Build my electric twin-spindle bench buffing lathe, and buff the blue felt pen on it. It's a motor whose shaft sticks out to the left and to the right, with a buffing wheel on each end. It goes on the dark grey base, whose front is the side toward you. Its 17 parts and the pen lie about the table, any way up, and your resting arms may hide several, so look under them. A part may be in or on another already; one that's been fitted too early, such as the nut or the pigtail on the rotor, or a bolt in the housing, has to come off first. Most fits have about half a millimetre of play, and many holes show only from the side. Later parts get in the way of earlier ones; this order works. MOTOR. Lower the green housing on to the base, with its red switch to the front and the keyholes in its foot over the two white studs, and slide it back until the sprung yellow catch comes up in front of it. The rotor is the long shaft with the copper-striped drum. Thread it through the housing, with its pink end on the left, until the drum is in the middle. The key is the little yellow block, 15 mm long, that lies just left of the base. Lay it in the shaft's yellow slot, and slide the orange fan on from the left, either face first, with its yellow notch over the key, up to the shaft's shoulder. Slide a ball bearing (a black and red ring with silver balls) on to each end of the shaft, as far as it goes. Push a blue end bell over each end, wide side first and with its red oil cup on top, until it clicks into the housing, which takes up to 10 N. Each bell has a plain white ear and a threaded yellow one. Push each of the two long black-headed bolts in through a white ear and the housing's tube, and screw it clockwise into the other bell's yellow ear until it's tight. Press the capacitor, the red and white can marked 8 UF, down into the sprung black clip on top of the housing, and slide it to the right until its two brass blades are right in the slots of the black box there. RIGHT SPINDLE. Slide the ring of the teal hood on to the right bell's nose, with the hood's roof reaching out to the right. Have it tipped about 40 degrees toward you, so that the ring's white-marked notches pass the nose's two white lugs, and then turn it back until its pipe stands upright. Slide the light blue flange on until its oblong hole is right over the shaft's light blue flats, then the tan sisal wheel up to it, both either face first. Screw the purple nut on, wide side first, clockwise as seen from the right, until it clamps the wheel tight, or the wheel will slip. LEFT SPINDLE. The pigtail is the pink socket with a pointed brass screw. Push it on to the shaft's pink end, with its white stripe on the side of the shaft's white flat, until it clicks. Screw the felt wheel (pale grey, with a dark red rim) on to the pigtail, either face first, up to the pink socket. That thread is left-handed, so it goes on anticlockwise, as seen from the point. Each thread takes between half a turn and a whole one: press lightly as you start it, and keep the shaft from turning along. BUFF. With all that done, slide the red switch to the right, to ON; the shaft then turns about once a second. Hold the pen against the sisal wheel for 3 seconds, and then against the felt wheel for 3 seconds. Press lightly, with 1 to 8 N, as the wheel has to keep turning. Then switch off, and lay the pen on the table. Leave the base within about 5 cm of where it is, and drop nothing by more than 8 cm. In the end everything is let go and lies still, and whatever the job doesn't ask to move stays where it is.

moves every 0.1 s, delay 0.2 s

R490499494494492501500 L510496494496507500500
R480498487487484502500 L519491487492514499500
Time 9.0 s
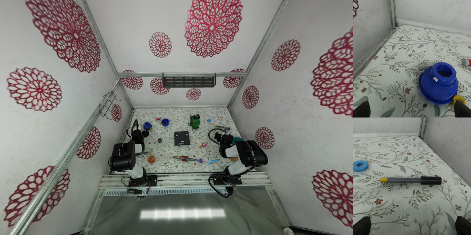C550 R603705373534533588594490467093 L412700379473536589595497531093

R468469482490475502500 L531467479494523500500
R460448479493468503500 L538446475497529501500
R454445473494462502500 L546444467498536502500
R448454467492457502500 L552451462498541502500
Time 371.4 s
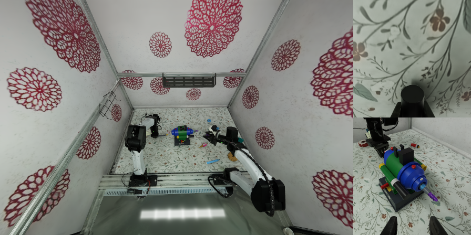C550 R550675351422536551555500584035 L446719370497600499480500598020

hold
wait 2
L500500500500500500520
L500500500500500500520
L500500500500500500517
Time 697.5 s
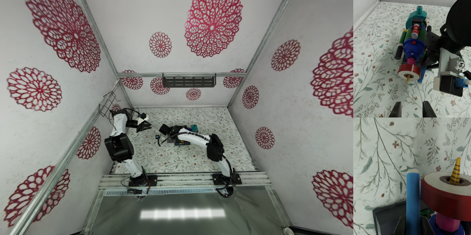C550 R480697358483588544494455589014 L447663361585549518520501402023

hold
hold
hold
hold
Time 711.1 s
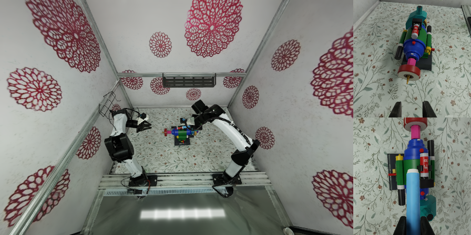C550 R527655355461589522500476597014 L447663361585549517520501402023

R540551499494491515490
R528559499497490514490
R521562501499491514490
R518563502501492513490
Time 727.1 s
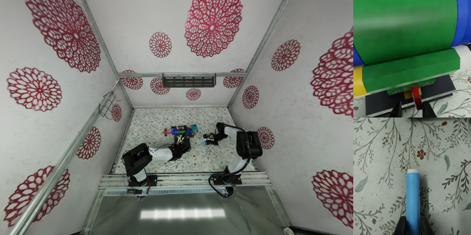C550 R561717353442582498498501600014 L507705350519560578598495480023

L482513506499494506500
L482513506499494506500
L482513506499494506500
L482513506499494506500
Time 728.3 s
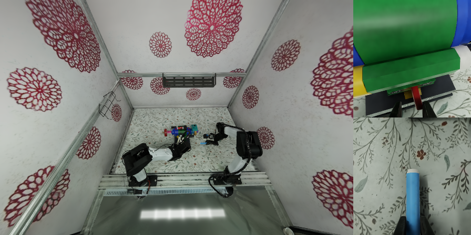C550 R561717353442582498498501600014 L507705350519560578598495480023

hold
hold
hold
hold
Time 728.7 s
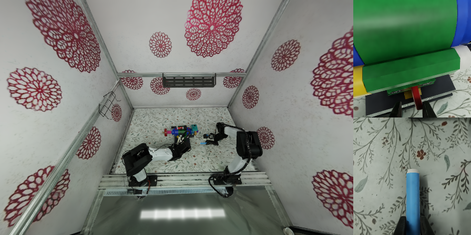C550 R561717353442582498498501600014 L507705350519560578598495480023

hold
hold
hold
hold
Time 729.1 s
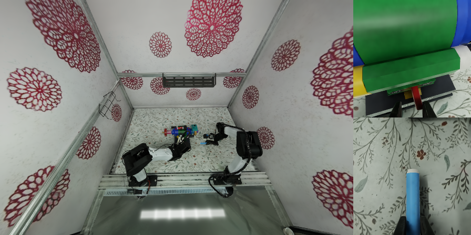C550 R561717353442582498498501600014 L507705350519560578598495480023

hold
hold
hold
hold
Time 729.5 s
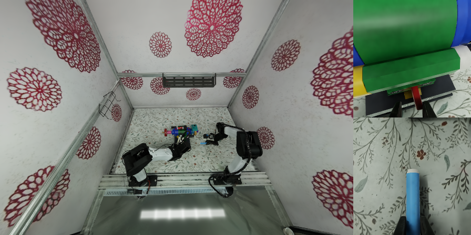C550 R561717353442582498498501600014 L507705350519560578598495480023

L495503502500499501500
L491505503500497503500
L487507504500496503500
L484509505499495505500
L481511506499495506500
L478513507499494507500
L478513506499494507500
L479513506499494507500
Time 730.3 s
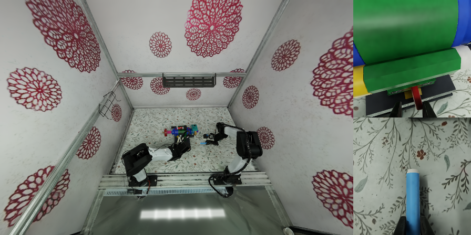C550 R561717353442582498498501600014 L507705350520560577598494480023

L479513506499494507500
L480513506499494507500
L480513506499494507500
L480513506499494507500
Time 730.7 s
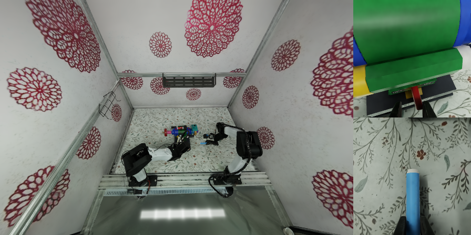C550 R561717353442582498498501600014 L507705350520560577598494480023

L480513506499494507500
L480513506499494507500
L480513506499494507500
L480513506499494507500
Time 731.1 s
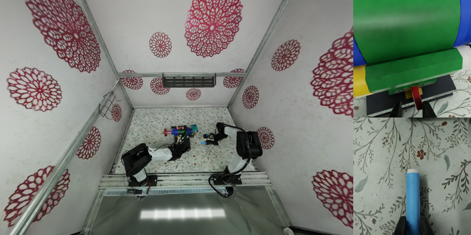C550 R561717353442582498498501600014 L507705350520560577598494480023

L480513506499494507500
L480513506499494507500
L480513506499494507500
L500500500500500500500
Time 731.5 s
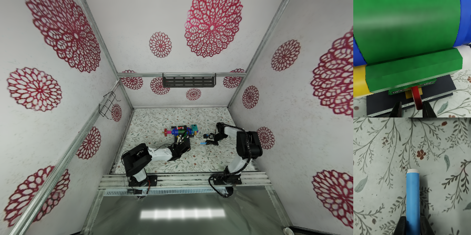C550 R561717353442582498498501600014 L507705350520560577598494480023

hold
hold
hold
hold
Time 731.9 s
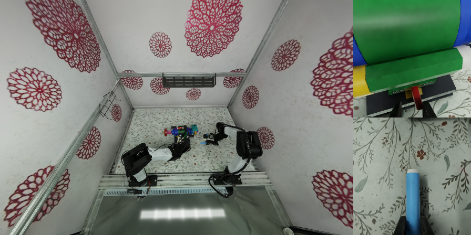C550 R561717353442582498498501600014 L507705350520560577598494480023

hold
hold
hold
hold
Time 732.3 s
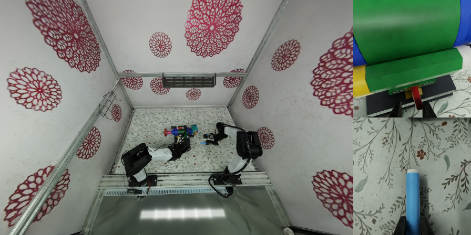C550 R561717353442582498498501600014 L507705350520560577598494480023

hold
hold
hold
hold
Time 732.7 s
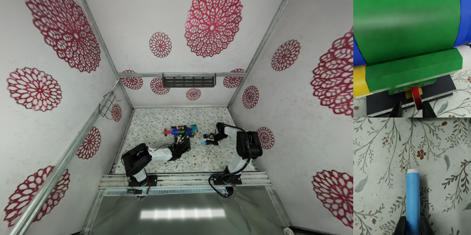C550 R561717353442582498498501600014 L507705350520560577598494480023

hold
hold
hold
hold
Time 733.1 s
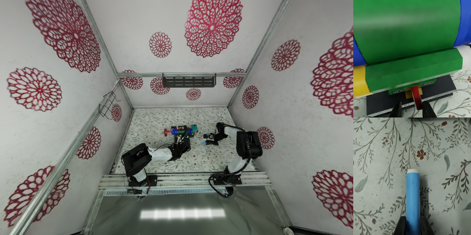C550 R561717353442582498498501600014 L507705350520560577598494480023

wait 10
R500503500
R500505501501500500490
R500507500
R500510499
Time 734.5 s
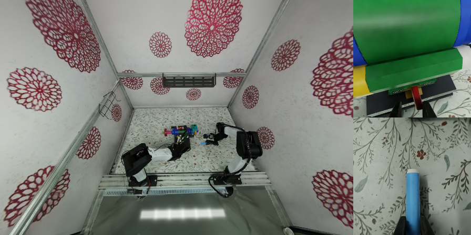C550 R561717353442582499498500600014 L507705350520560577598494480023

R500512496
R500514494
R500513494497500500490
R500511494497500500490
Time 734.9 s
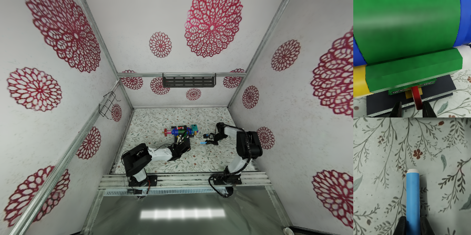C550 R561718354442582501498498600014 L507705350520560577598494480023

R500510495496500500490
R500510494496500500490
R500510494496500500490
R500510494496500500490
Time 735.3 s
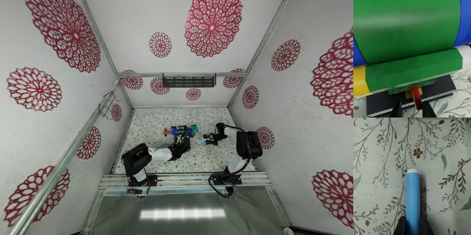C550 R561718354442582501498497600014 L507705350520560577598494480023

R500509494497500500490
R500506495
R500503498
R501502498
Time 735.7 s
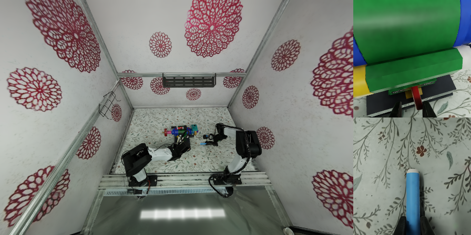C550 R561720353442581499498500600014 L507705350520560577598494480023

R501502498
R501502498
R501502498
R501502498
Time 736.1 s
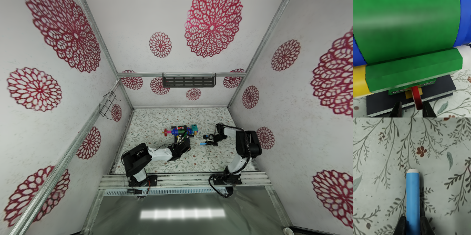C550 R561720353442581499498500600014 L507705350520560577598494480023

R501502498
R501502498
R501502498
R501502499
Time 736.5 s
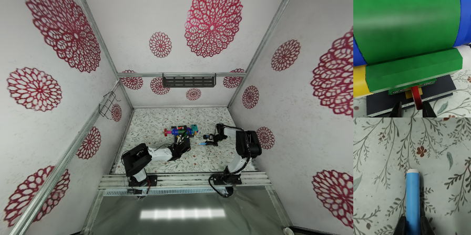C550 R561720353442581500499500600014 L507705350520560577598494480023

R501502499
hold
hold
hold
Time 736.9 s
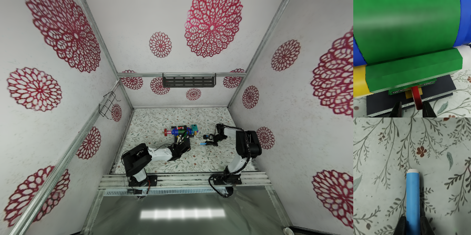C550 R561720353441581500499499600014 L507705350520560577598494480023

hold
hold
hold
hold
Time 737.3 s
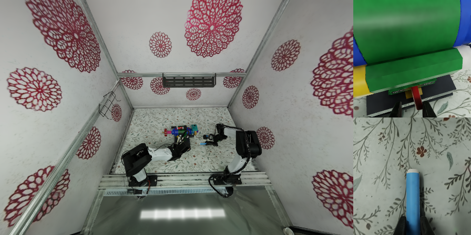C550 R561720353441581500499499600014 L507705350520560577598494480023

hold
hold
hold
hold
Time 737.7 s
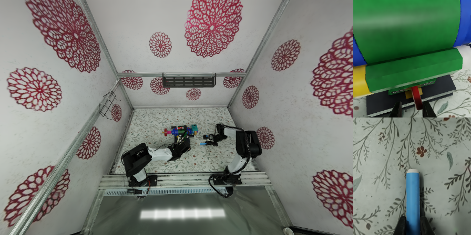C550 R561720353441581500499499600014 L507705350520560577598494480023

R500501500499500499514 L497507503500496504500
R500501500499500499514 L495514505499493507500
R500499499499500500512 L493510499499493508500
R499499495 L491507494499493509500
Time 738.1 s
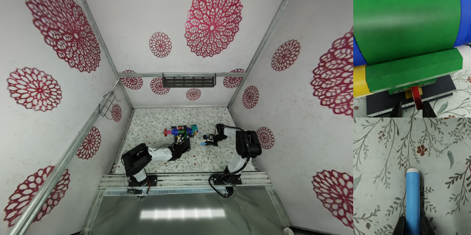C550 R562720354442582501499498600026 L507705350520561577598493481023

R501495494497499501500 L489497483500499509500
R503492492497499501500 L493487473500505509500
R508482493496500501500 L493481470501517507500
R510472494496502502500 L497472472502527502500
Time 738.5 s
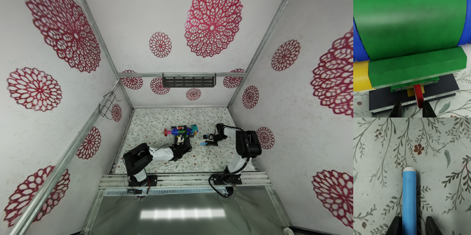C550 R562720353443582500498498600027 L504706348512563577599500485023

R503460498498502502500 L488468477504539497500
R491448504502501504500 L484464481506549492500
R484442508506499505500 L477453485512554488500
R480443508507499506500 L480441486518559484500
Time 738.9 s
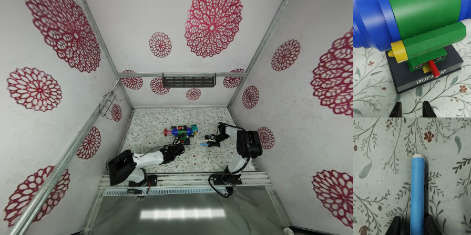C550 R566717351446584495499506600027 L491700342528564572593501463023

R482456506505500506500 L476436494521553485500
R486468504503501506500 L469441498522547489500
R489475504503501507500 L473454498517539492500
R490476505504501507500 L481455500514533492500
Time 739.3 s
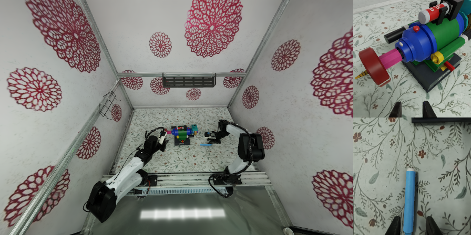C550 R564709352447584496497503600027 L470687347554549568580497439023

R490476507505501507500 L504458495514529493500
R490476508505501507500 L520465490512526495500
R490477507505501506500 L526473487511521496500
R491482505504501506500 L522474492510516496500
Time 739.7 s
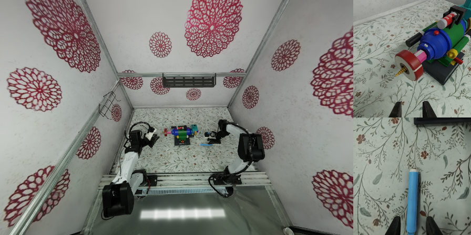C550 R564707352446584496497503600027 L460683350565545561570496429023

R492489501502501505500 L519474495510513496500
R494496500500500504500 L517475496509511497500
R497499500 L514478498508509497500
L509484498506506498500
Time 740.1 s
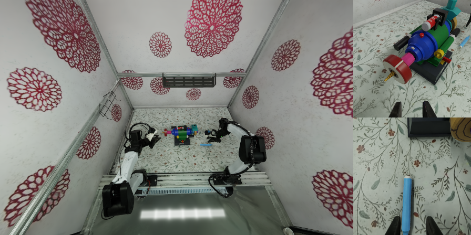C550 R562703353443582500498499600027 L463680348571542557564497423023

L505491499504503498500
R500502501 L502495500
R501502501 L501497501
R501502501
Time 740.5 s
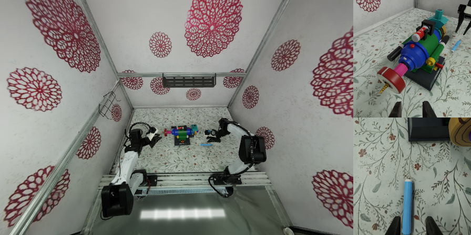C550 R561702353441581500498499600027 L465676348575537555559500420023

R501502501
R501502501 L499502501
R501502501 L499502500
R501502501 L499503500
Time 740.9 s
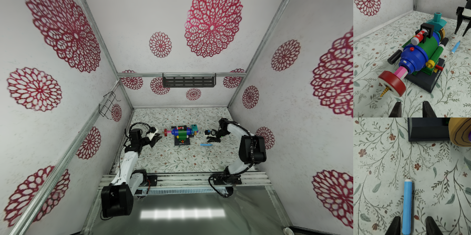C550 R561702353441581500498499600027 L465675348575536556559502419023

R501502500 L499503500
L499503500
L499503500
L499503500
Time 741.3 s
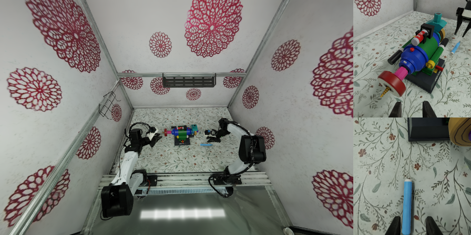C550 R561702353441581499498500600027 L465675348575536556559501419023

L499503500
L499503500
L499503500
L499503500
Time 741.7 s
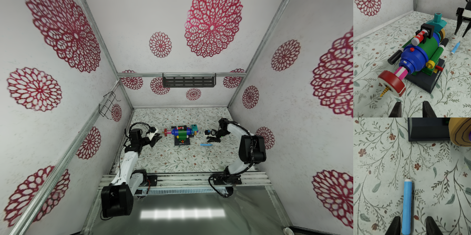C550 R561702353441581499498499600027 L465675348575536556559501420023

L499503500
L499503500
L500502500
hold
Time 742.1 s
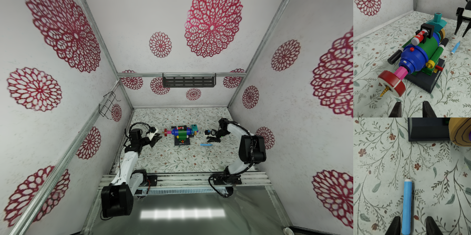C550 R561702353441581499498499600027 L465675348575536556559501420023

hold
hold
hold
hold
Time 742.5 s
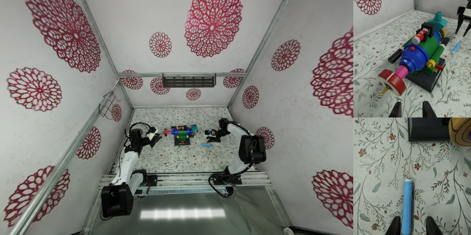C550 R561702353441581499498499600027 L465676348574537556560501420023

hold
hold
hold
hold
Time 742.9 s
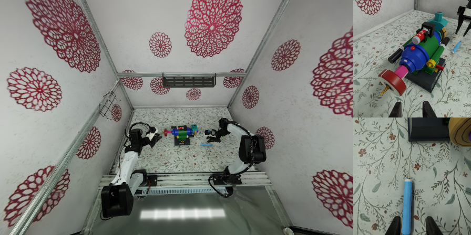C550 R561702353441581499498499600027 L465676348574537556560501420023

hold
hold
hold
hold
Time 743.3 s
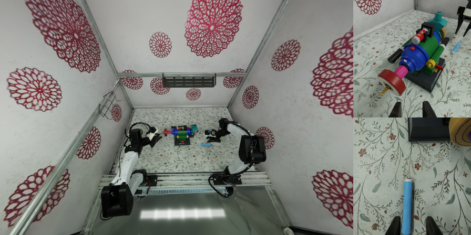C550 R561703353441581499498500600027 L465676348574537556560501420023

hold
hold
hold
hold
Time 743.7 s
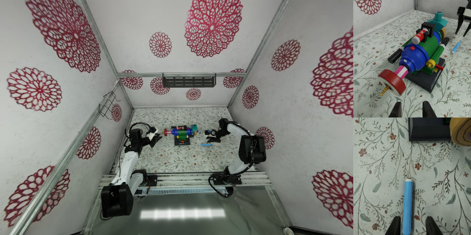C550 R561703353442581499498500600027 L465676348574537556560501420023

hold
hold
hold
hold
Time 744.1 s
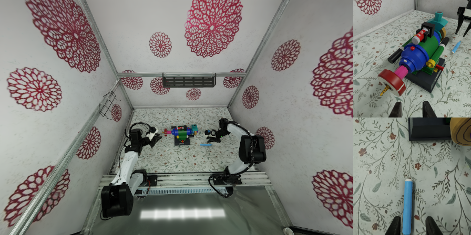C550 R561703353442581499498500600027 L465676348574537556560501420023

hold
hold
hold
hold
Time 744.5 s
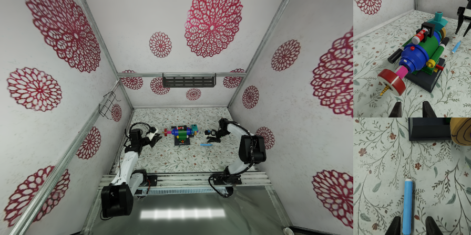C550 R561703353442581499498500600027 L465676348574537556560501420023

hold
hold
hold
hold
